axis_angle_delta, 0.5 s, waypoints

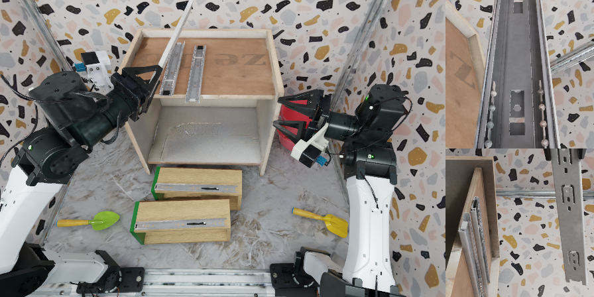R 231 -185 500, 35 94 0, -1 0 100, 66. L 285 87 562, 83 -56 3, -28 -37 88, 40. Camera -160 -49 878, 62 -1 -79, -2 -100 0

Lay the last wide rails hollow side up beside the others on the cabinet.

right position: 0.4 -0.2 -0.8; rotation: 0.00 0.87 0.50 0.9; gripper: 6.6
left position: 7.1 4.8 -4.0; rotation: 0.92 -0.17 0.35 41.8; gripper: 0.0
